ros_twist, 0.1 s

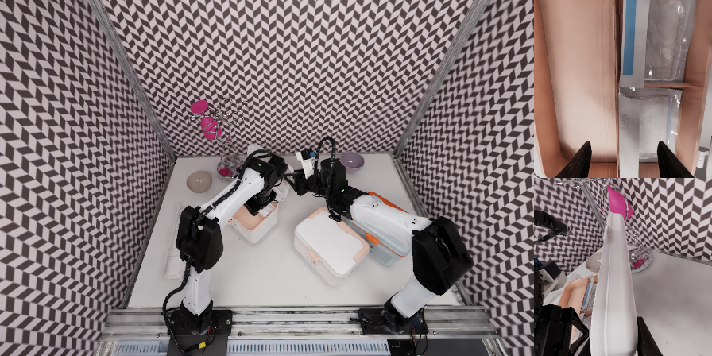R 415 5 238, 61 73 -30, 66 -68 -32, 24. L 345 123 150, 18 18 -97, 71 -70 0, 59. Camera -109 62 878, 63 2 -78, 0 -100 -3

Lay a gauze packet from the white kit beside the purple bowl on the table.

right_twist: {linear: {x: 0.000, y: 0.000, z: 0.000}, angular: {x: 0.00, y: 0.00, z: 0.00}}
right_gripper: {position: 0.018}
left_twist: {linear: {x: 0.000, y: 0.000, z: 0.000}, angular: {x: 0.00, y: 0.00, z: 0.00}}
left_gripper: {position: 0.055}
